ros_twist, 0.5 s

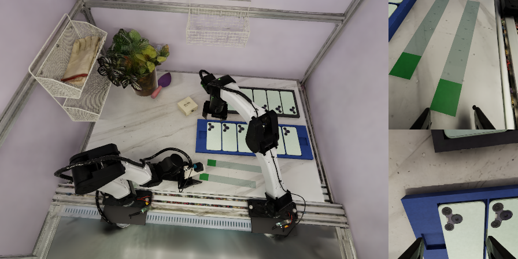R 388 -41 79, 2 2 -100, -9 -100 -2, 65. L 107 14 26, 12 -80 -59, -98 -17 3, 42. Camera -158 34 919, 49 1 -87, 7 -100 2

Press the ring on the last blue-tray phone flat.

right_twist: {linear: {x: -0.001, y: 0.000, z: 0.004}, angular: {x: 0.00, y: 0.00, z: 0.00}}
right_gripper: {position: 0.065}
left_twist: {linear: {x: -0.003, y: 0.005, z: -0.002}, angular: {x: 0.03, y: 0.02, z: -0.01}}
left_gripper: {position: 0.065}
